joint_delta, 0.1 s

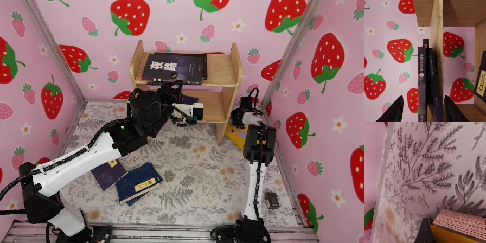R joints -8 145 115 -24 -8 59, 617 -373 13, 60 6 -80, -72 -40 -57, 0. L joints -54 94 96 -3 -29 90, 360 -52 455, 90 -43 -2, -2 2 -100, 54. Camera -120 -62 872, 64 0 -77, 1 -100 1

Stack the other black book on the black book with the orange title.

R481435386517493482500 L500500500500500500499
